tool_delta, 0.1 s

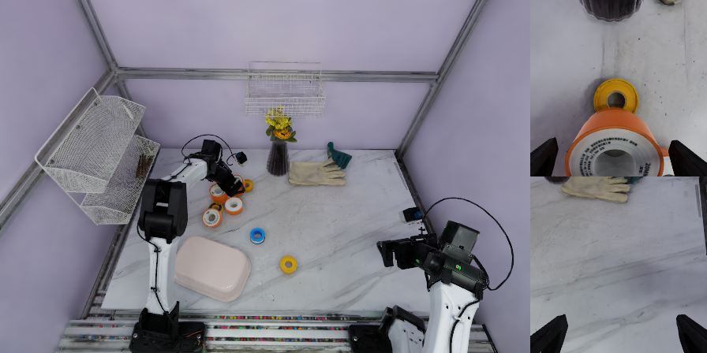R 373 689 342, -11 71 69, 99 0 16, 95. L -113 816 661, 48 82 32, 58 -2 -82, 95. Camera 880, 0 76 65, 100 0 0

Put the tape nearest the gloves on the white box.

R500500500500500500501 L497501501500499499501
